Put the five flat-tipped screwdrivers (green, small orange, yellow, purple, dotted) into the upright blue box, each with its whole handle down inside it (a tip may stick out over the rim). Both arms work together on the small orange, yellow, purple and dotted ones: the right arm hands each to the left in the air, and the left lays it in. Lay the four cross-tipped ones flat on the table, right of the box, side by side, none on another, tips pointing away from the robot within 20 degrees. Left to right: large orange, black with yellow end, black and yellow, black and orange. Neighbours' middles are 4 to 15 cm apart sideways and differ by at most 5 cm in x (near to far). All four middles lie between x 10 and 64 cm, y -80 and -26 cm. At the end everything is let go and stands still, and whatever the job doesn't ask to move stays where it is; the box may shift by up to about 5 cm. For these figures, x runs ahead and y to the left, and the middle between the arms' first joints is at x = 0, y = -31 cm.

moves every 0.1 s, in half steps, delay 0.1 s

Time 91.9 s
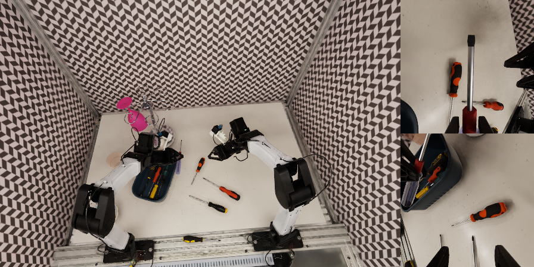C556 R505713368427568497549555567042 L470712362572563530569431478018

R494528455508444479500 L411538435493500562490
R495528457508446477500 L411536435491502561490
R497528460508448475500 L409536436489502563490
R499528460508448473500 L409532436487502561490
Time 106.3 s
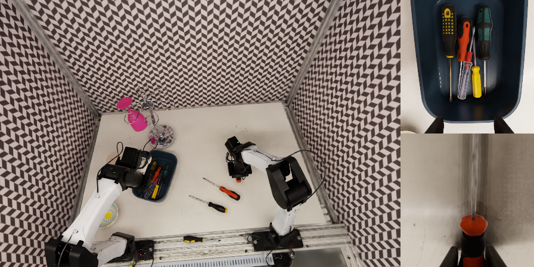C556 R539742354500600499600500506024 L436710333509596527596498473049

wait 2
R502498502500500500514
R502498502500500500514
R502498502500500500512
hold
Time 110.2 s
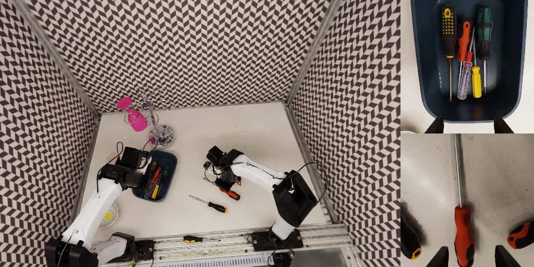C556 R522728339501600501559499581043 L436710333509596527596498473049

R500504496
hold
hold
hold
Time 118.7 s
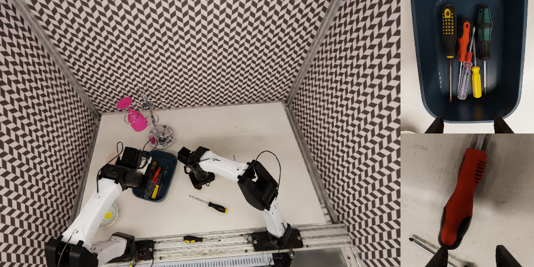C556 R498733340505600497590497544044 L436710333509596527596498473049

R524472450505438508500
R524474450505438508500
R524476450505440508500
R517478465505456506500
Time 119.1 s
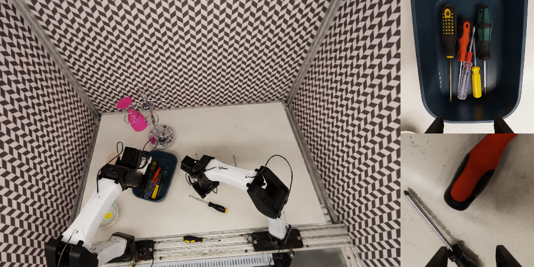C556 R501732330505600497574498568044 L436710333509596527596498473049

R514480471505460506500
R514482475505462506500
R521484470503464506500
R516480477505470506500
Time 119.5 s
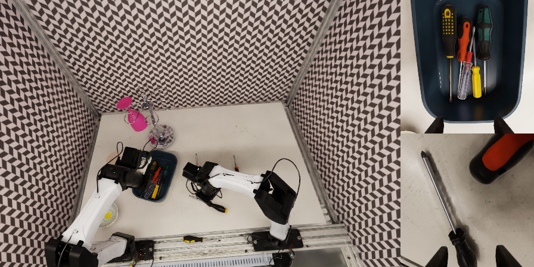C556 R503731325505600498560499580044 L436710333509596527596498473049

R511480483505474506500
R509484487505478506500
R511486485504478504500
R513486485504480504500
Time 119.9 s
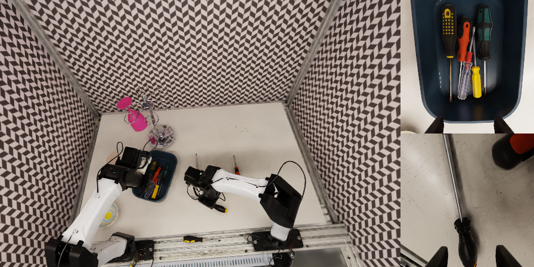C556 R504731322504600498552500586044 L436710333509596527596498473049

R513484487503480506500
R513484485503480506500
R511486489503484506500
R506486495504490504500
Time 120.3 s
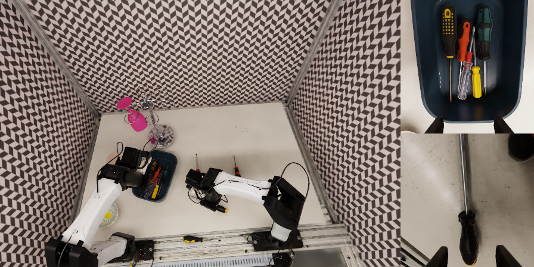C556 R506730320504600498545500589044 L436710333509596527596498473049

R504488498504494504500
R504488500504496504500
R504488500504496504500
R504488500504496504500
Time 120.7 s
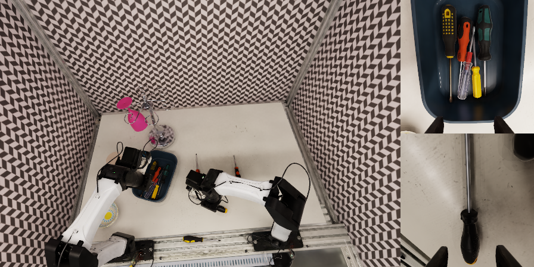C556 R506730319504600499544500590044 L436710333509596527596498473049

R504490500504496504500
R502492500
hold
hold
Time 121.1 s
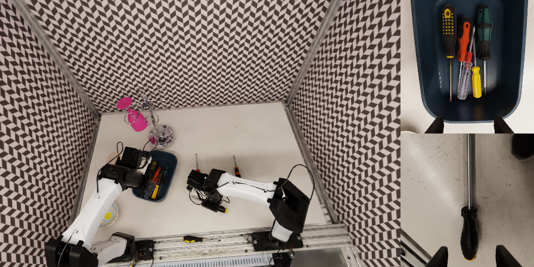C556 R506728319501600500542500591044 L436710333509596527596498473049

hold
hold
R500516500
R498528498
R498542498
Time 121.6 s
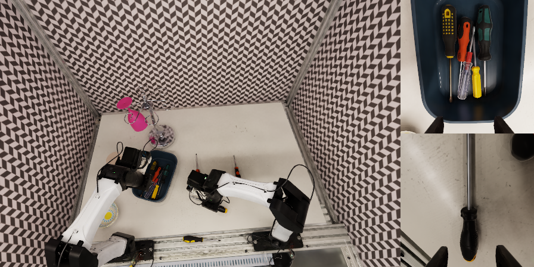C556 R506730319502600500542499591044 L436710333509596527596498473049

R496546500
R494548503
R494540503
R494536503
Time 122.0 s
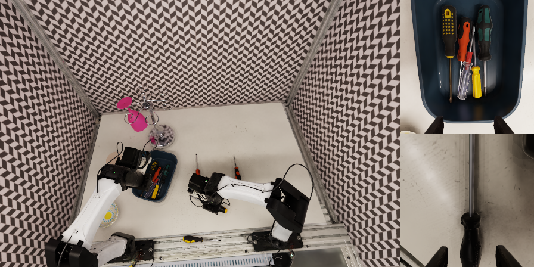C556 R506735318501600501541499591044 L436710333509596527596498473049

R496532502
R498534502
R500534500
R500528500
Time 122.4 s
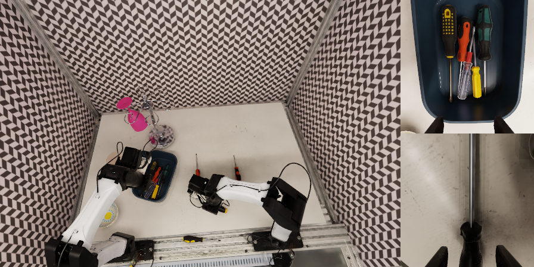C556 R506738319500600501541499591044 L436710333509596527596498473049

R500528500
R500528500
R502528498
R504524498
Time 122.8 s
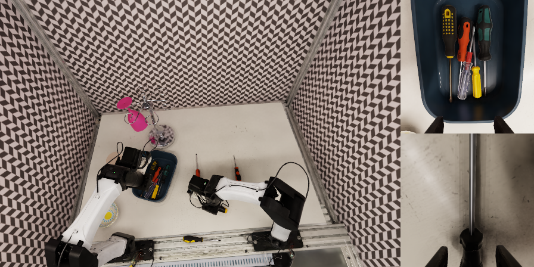C556 R506740319500600501541499591044 L436710333509596527596498473049

R502520498
R502516498
R504516498
R504516498
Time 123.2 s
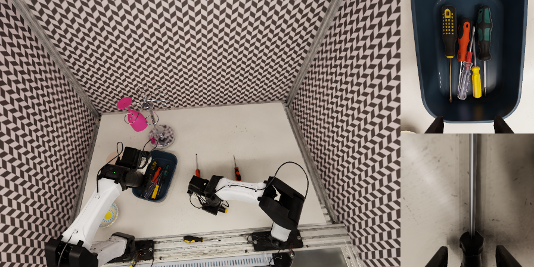C556 R505740319499600502541499591044 L436710333509596527596498473049

R504516498
R504514498
R502508498
hold
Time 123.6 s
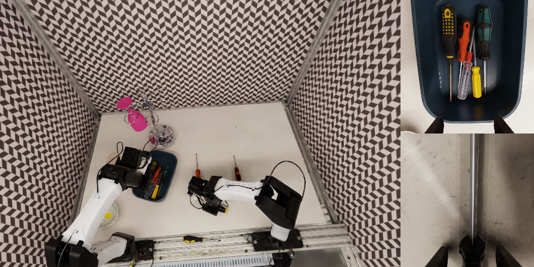C556 R506742319502600500541499591044 L436710333509596527596498473049

hold
hold
R500500500500500500460
R500500500500500500460
R500500500500500500477
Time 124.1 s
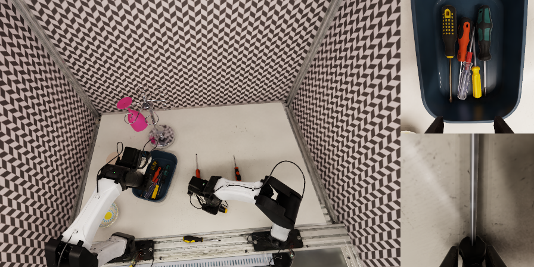C556 R506742319502600501542499591022 L436710333509596527596498473049

R500500498498500500482
R500500498500500500482
R500500498500500500482
R500484498
R500470498
R500446502500506500490
R497424508500512502490
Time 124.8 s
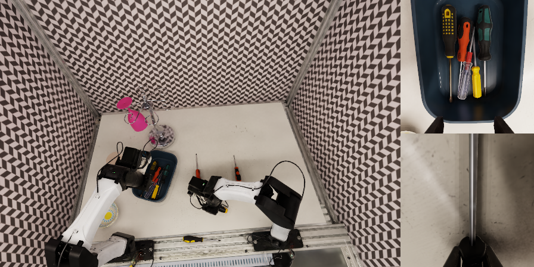C556 R507742318504600500542499591019 L436710333509596527596498473049

R492414527502526504490
R493416540503540506490
R500434554502550504490
R505450563500554502490
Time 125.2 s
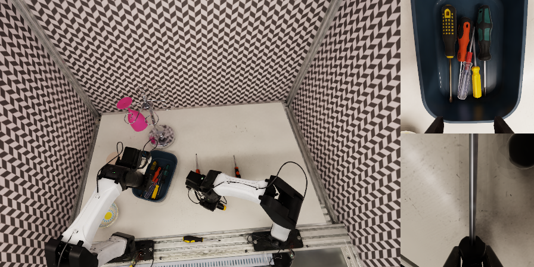C556 R505732323502600500554499584019 L436710333509596527596498473049

R503464566500556502490
R500480568500554500490
R501488566498554500490
R500490568498554500490
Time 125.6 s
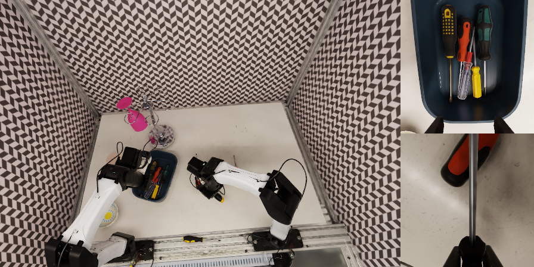C556 R506730333502600500575498566019 L436710333509596527596498473049

R498486570500556502490
R496484572500556502490
R496486570500556502490
R496488570500556502490
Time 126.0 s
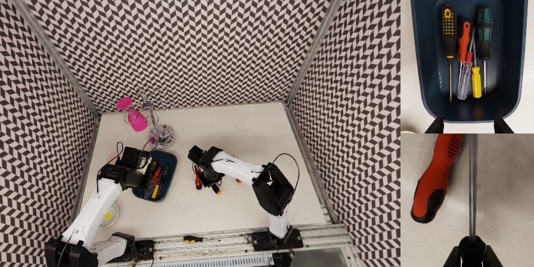C556 R506730343502600500589498546019 L436710333509596527596498473049

R499498566500556502490
R501508562500556502490
R502522546500546502490
R501530532500536502490
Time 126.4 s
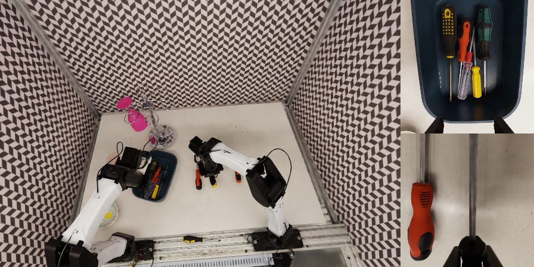C556 R506732353503600499598498518019 L436710333509596527596498473049

R496528526502526504490
R494518522502518504490
R497518516502512504490
R501518512502508504490
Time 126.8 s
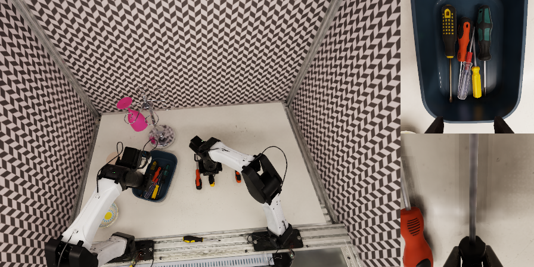C556 R505736355502600499600498509019 L436710333509596527596498473049

R501520510502506502490
R501520508
R501514510
R503514508
